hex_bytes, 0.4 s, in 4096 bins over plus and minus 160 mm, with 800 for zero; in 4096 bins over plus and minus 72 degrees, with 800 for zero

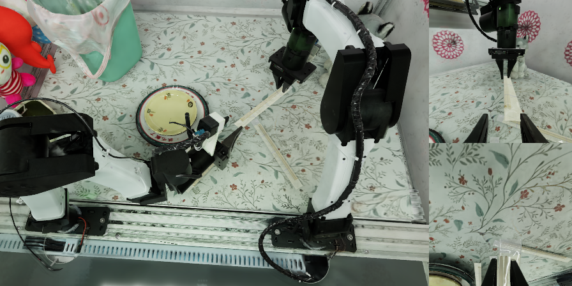R 180 609 455, -7 99 -8, 72 0 -69, 13. L 35 567 309, 67 0 74, 74 -1 -67, 37. Camera 717, -1 90 43, 100 1 0

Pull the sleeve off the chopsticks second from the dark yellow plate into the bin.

800800800800800800FFF7DD7EA96580B7F980899C
